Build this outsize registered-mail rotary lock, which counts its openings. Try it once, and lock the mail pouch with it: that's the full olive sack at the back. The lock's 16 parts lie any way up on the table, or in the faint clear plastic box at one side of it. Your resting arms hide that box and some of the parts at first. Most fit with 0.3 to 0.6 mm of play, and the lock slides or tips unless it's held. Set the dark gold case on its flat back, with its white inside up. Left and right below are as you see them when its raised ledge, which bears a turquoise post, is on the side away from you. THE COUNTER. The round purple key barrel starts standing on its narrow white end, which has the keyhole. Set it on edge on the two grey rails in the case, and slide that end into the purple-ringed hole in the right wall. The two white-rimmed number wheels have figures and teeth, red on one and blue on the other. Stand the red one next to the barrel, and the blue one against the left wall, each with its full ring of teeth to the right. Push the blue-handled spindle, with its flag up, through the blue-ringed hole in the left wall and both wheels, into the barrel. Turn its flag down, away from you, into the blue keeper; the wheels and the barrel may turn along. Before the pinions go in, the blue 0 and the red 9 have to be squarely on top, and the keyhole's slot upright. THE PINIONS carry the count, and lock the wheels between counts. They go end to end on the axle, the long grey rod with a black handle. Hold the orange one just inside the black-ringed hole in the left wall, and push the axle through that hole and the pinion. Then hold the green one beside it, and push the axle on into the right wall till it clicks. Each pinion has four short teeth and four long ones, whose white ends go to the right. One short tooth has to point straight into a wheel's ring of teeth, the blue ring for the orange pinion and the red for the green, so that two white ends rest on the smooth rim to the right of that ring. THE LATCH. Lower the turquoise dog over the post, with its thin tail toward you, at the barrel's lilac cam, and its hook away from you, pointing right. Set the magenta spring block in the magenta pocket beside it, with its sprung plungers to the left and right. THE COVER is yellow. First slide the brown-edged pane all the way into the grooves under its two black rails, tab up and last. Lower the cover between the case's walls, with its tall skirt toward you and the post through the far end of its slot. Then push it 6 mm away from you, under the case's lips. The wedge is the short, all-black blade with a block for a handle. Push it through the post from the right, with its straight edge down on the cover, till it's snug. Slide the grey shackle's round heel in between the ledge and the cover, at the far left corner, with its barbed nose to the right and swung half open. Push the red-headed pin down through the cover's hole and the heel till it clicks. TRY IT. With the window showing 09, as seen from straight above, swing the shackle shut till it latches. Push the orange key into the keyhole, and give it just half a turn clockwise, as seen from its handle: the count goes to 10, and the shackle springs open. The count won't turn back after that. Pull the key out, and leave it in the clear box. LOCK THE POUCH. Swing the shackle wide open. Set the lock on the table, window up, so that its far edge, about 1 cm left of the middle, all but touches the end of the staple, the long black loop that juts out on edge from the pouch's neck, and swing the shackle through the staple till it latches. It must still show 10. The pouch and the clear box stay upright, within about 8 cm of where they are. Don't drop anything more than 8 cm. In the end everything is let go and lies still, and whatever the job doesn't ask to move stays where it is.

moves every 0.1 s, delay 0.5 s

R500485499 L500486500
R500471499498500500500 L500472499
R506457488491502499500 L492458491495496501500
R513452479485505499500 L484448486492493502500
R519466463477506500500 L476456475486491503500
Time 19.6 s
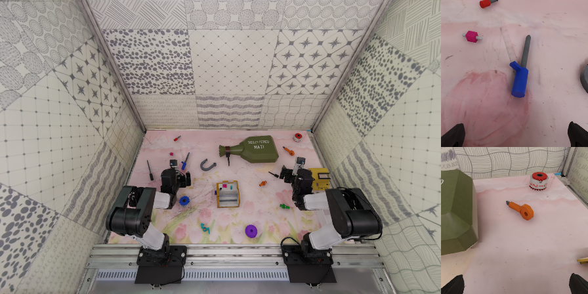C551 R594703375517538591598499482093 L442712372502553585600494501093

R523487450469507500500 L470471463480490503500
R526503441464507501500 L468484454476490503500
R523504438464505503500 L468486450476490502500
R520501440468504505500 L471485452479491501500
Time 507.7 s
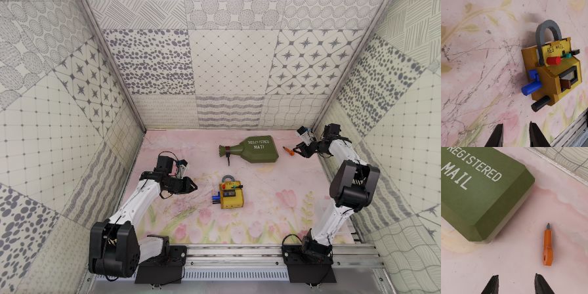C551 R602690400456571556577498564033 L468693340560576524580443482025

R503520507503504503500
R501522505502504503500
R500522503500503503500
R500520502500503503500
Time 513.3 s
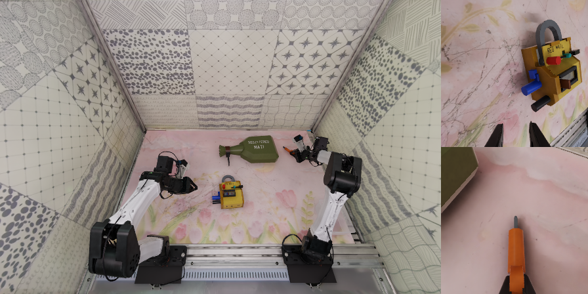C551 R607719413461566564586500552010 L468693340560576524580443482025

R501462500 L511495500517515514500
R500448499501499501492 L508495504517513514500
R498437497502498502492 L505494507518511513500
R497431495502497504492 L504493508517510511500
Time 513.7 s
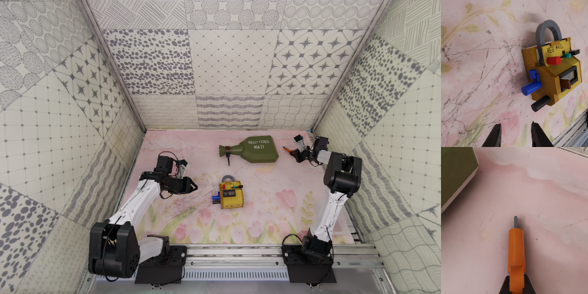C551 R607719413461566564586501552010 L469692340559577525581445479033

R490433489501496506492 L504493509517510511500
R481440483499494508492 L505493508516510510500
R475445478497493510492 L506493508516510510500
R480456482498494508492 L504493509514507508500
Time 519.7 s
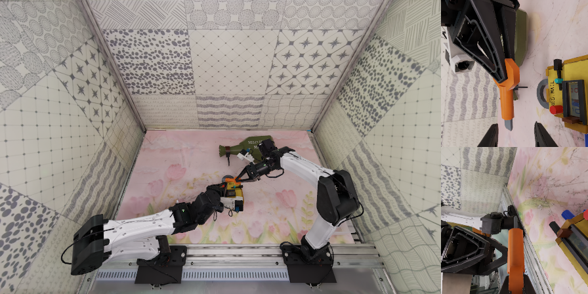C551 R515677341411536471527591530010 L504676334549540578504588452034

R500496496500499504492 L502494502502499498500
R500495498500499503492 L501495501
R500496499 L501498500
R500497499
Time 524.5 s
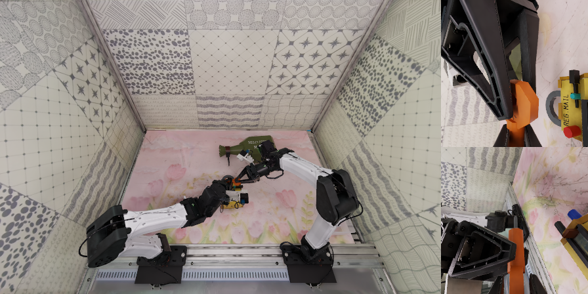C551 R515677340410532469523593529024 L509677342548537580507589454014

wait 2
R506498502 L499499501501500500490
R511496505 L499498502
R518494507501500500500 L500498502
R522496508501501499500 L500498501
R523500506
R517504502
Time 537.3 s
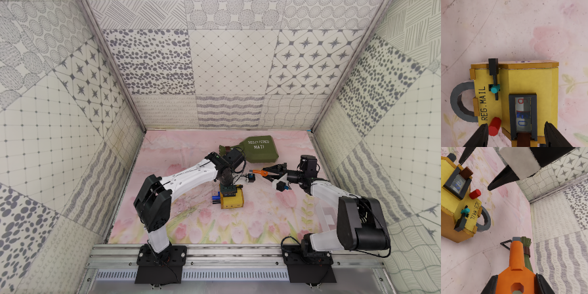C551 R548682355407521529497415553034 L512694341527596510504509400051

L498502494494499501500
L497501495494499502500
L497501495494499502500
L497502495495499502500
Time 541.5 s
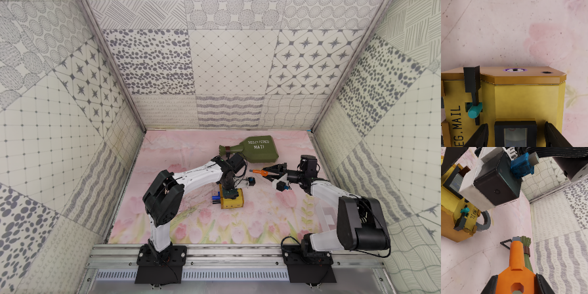C551 R548682356407521529497415553034 L513705340526597502507500400051

hold
hold
hold
hold
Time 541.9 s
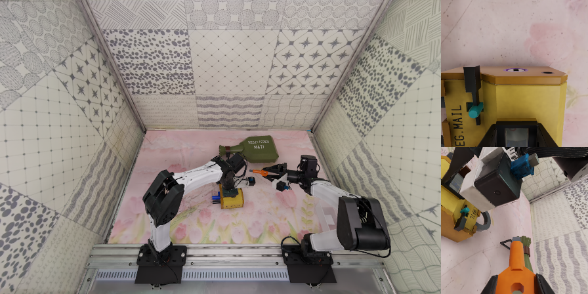C551 R548682356407521529497415553034 L513705340526597502508500400034

L500495500
L500490500
L500481500
L501472501
L501472501
L502473502
L505474503502500497490
L507475504503500496490
L507475505503500495490
L508475505503500495490
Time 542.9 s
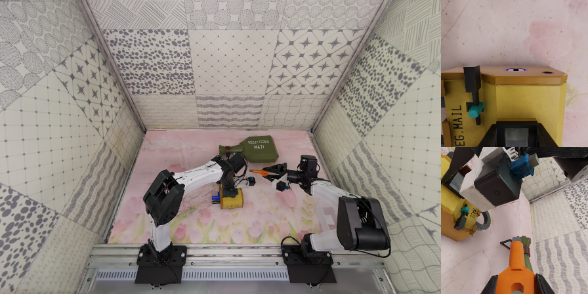C551 R548682356407521529497415553034 L513704339523597500508499400034

L509476506504500494490
L510479507504500494490
L512481510506500492490
L512484509505500493490
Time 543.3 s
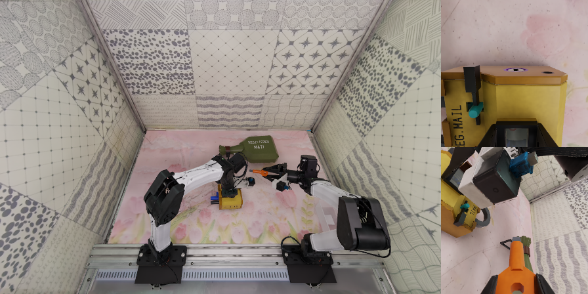C551 R548682356407521529497415553034 L512704338521598499508498400034

L509488507504500494490
L506490504503500495490
L505491502503500496490
L503492501502500496490
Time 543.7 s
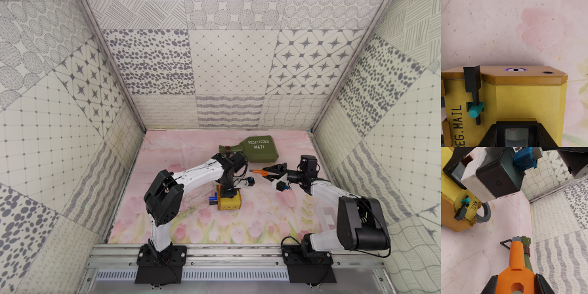C551 R548682356407521529497415553034 L511701338519598498508496400034

L502493501502500497490
L502496500
hold
L500503500
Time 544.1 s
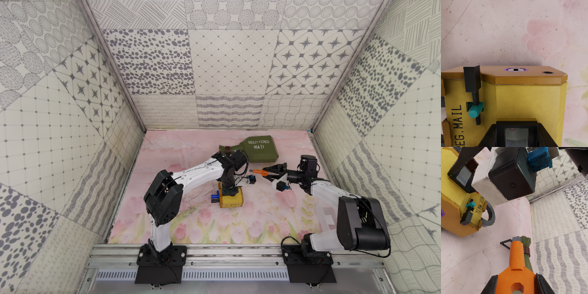C551 R548682356407521529497415553034 L513700339522598500508498400034

L500504499
L500504499
L488501500499504497490
L475498501499506494490
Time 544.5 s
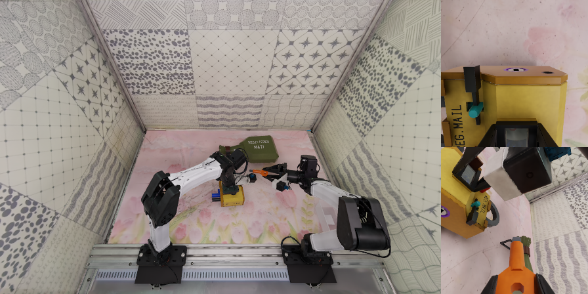C551 R548682356407521529497415553034 L513697340525597502509500400034

L465497499499510491490
L459495501499511490490
L462495501500514489490
L469497499500517487490
L473498495498519486490
L474498492497519485490
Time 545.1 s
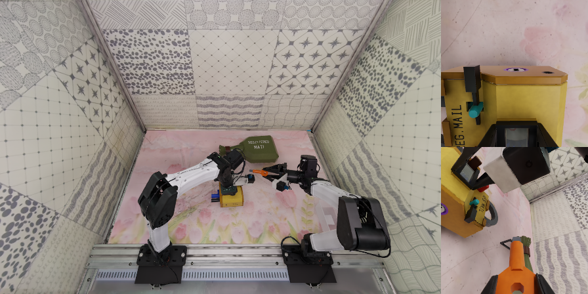C551 R548682356407521529497415553034 L509697339530595500505498400034

L474497490496519484490
L473496486495520483490
L473496483494520483490
L474496480493520482490
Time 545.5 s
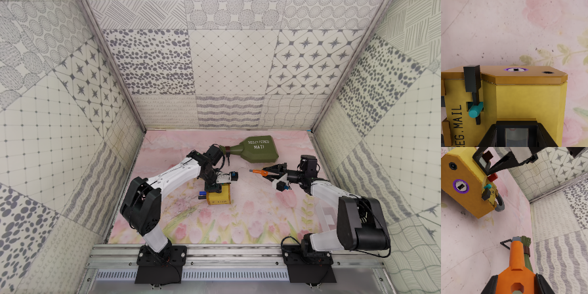C551 R548682356407521529497415553034 L494696341537593499497500400034

L477495478491520481490
L483495476490519481490
L491495475488517481490
L503501477487513482490
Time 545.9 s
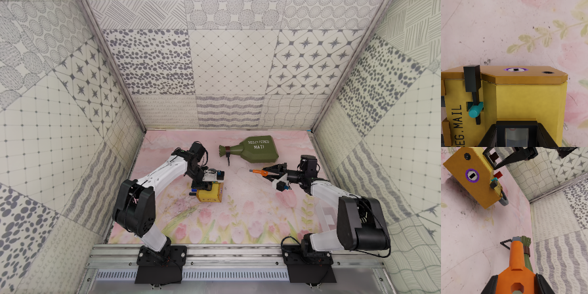C551 R548682356407521529497415553034 L482695344545589496486503401034

L512505479486509484490
L516503482486505484490
L517504482486503485490
L516507482485502486490
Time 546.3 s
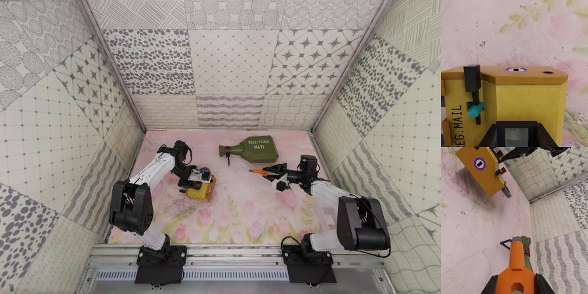C551 R548682356407521529497415553034 L470695344549587492472507404034

L515510481484501486490
L515510480484501486490
L515510479483500487490
L514508479483500487490
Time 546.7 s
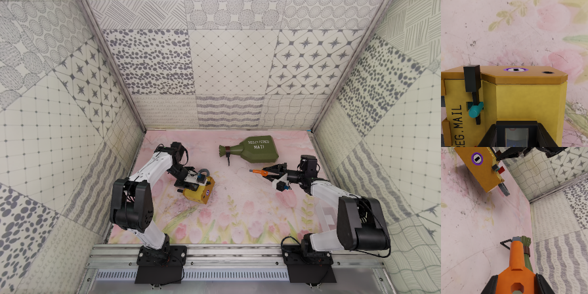C551 R548682356407521529497415553034 L469696343550586490466509407034

L515509480483500487490
L514510480483500487490
L514509479483500487490
L514506478483500487490
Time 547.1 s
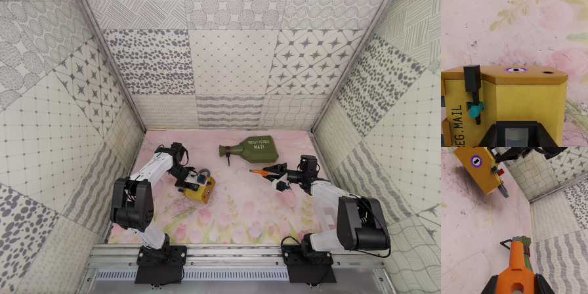C551 R548682356407521529497415553034 L470698344550586490465510407034

L514504478483500487490
L514503479483500487490
L514503479483500487490
L514502479484500487490
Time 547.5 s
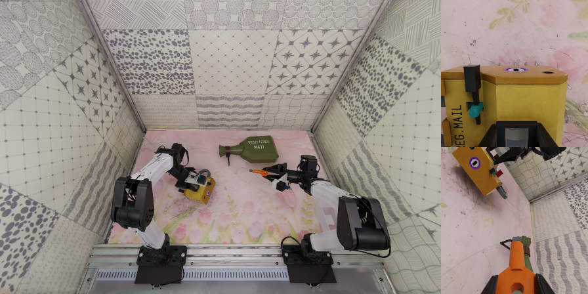C551 R548682356407521529497415553034 L470699344550586490465510407034

L512500479486500489490
L512500479486500490490
L510500480487500492490
L508499481489500494490
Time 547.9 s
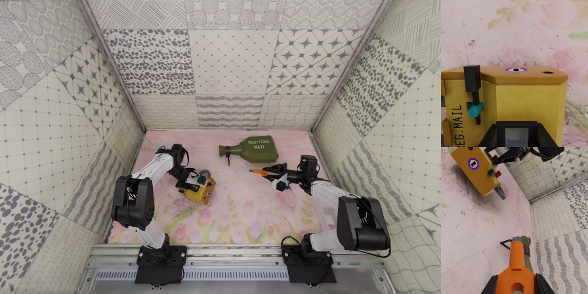C551 R548682356407521529497415553034 L470700344552585489465509407034

L505498485492500497490
L502498490495500499490
L501497497
L500497501
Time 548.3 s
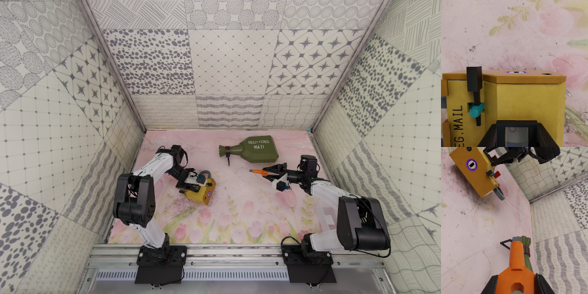C551 R548682356407521529497415553034 L472701343557580485466506406034

L500497501
R489505491503498496490 L500497501
R477510482506497492490 L500497501
R468514475509496489490 L500498501
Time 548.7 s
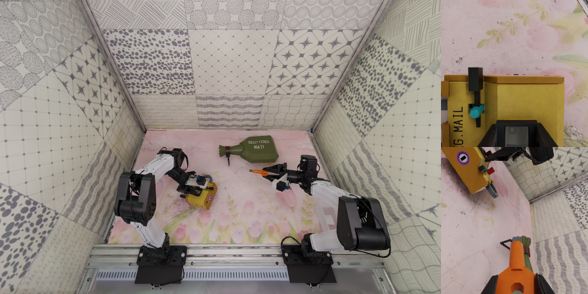C551 R548682356407521529497415553034 L473701339560577479466500406034

R475511479509496491490 L500498502
R479511483511498491490 L499498502
R477513483512499491490 L499498502
R470515476514498490490 L499498502
R477509483512499493490 L500498502
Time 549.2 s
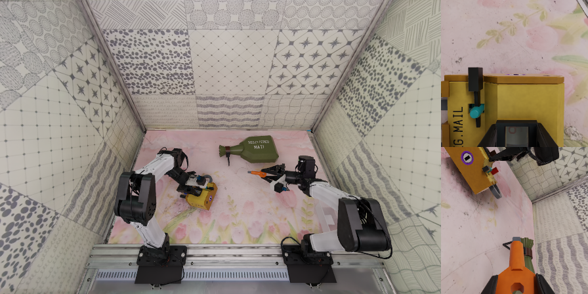C551 R543684351407525526491414550034 L473701338560577478466500406034

R480508488514501494490 L499498502
R478508487515502495490 L499498502
R471511480517501495490 L500498502
R478505487514501497490 L500498502
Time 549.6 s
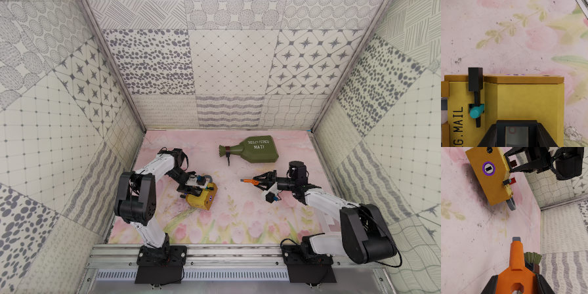C551 R534689343408532523480412543034 L473701338560577478466500406034

R480503492514503499490 L500498503
R477503491515504501490 L500499503
R471508483515502501490 L500499503
R478506488512503501490 L500499503
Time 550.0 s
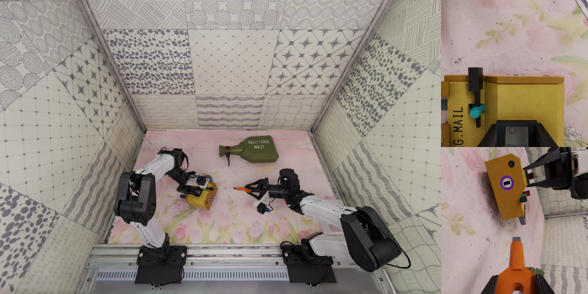C551 R525694336409536523472409532034 L473701338560577478466499406034

R482499498512505503490 L500499503
R482495501512505505490 L500499503
R482498499510504505490 L500499503
R487498498508503504490 L500499503
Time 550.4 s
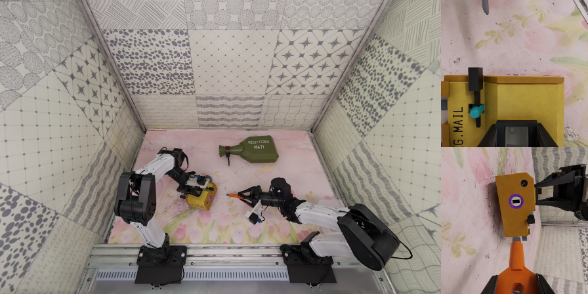C551 R517698328410536524469407521034 L473700338560577477466498406034

R490493504506504504490 L500499503
R491492507505503504490 L500500503
R490494506504502504490 L499500502
R490493505504501504490 L499500502
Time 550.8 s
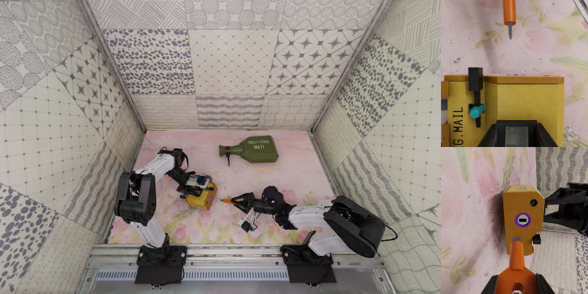C551 R511701326410534527469406514034 L473700338560577477467498406034

R489491504504501504490 L500500502
R489490504504501504490 L500500502
R488491505503501504490 L499500502
R488493505503501503490
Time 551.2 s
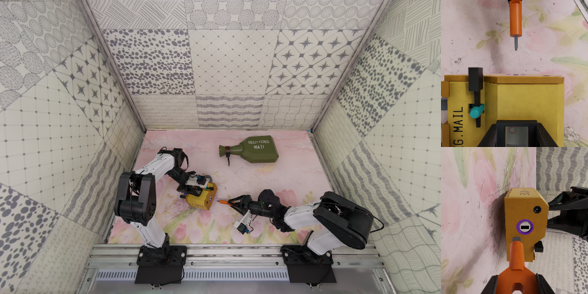C551 R509702326410533530469406513034 L473700338560577478467499406034

R491492504503501503490
R493492502503501503490
R496492501503501503490
R496492501503500503490
